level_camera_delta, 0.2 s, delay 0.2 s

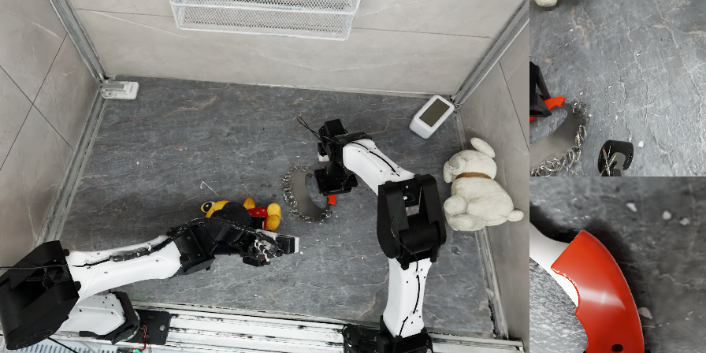R 196 910 421, 0 100 1, 98 0 20, 28. L 54 785 241, 83 52 17, -4 37 -93, 2. Camera 924, 1 89 46, 100 -1 0

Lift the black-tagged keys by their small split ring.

R512494470498528499482 L469464543495475478498
